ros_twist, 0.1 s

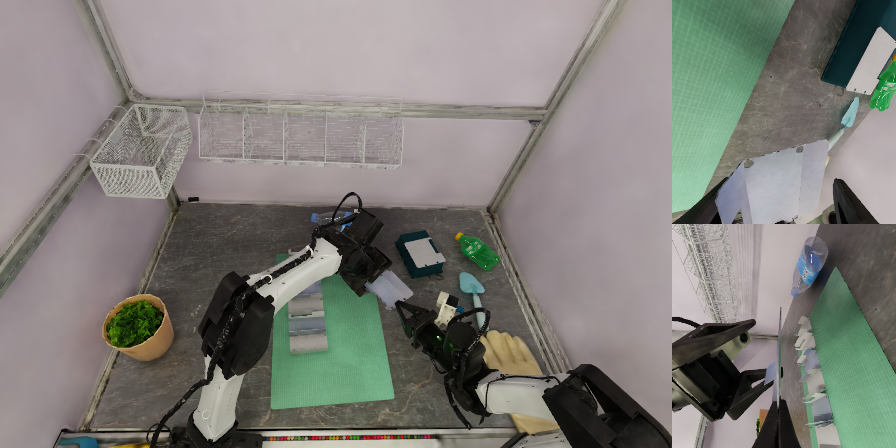R 311 -83 144, 78 60 -16, -4 -21 -98, 1. L 376 -23 156, 23 -50 -83, 58 -62 53, 68. Camera -95 85 881, 66 1 -75, 7 -100 6

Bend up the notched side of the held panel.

right_twist: {linear: {x: 0.000, y: 0.000, z: 0.000}, angular: {x: -0.86, y: -0.64, z: 0.15}}
right_gripper: {position: 0.000}
left_twist: {linear: {x: 0.000, y: 0.000, z: 0.000}, angular: {x: 0.00, y: 0.00, z: 0.00}}
left_gripper: {position: 0.067}
